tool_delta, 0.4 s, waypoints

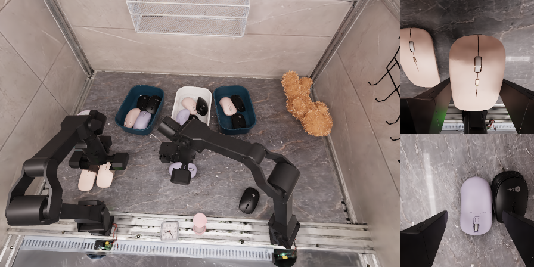R -56 742 322, -20 98 3, 11 0 99, 68. L -330 753 298, 0 98 -18, 100 -1 -4, 51. Camera 821, 1 85 52, 100 -2 0

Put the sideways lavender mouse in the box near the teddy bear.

R490497545500500500501 L500500500500500500489
